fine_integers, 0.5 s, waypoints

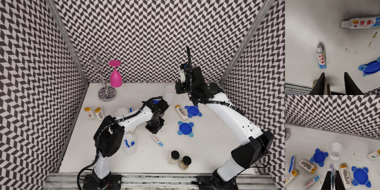R 437 -115 308, 76 18 -62, 22 -97 -1, 4. L 264 4 81, -1 -20 -98, 73 -67 13, 33. Camera -112 75 887, 63 2 -78, 1 -100 -2
43704,-11455,30766,-27152,-3015,-13168,450,26428,430,8080,27117,11798,-1381,3347

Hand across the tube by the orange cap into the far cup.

51995,-11197,24618,-27943,-5120,-10187,138,24383,1477,5983,29107,11767,0,3388
